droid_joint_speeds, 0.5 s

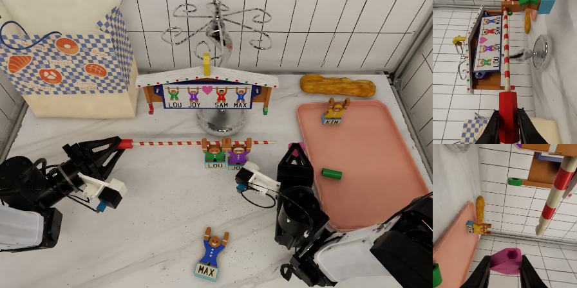R joints 40 101 24 74 51 -94, 360 -171 144, 98 -19 -3, 5 10 99, 34. L joints 7 102 25 77 54 87, 374 207 154, 67 -74 0, -4 -4 -100, 20. Camera 4 5 714, 56 -1 -83, -1 -100 1

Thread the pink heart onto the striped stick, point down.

[0.01, 0.02, 0.01, 0.02, 0.00, -0.02, 1.00, 0.00, 0.00, 0.00, 0.00, 0.00, 0.00, 1.00]
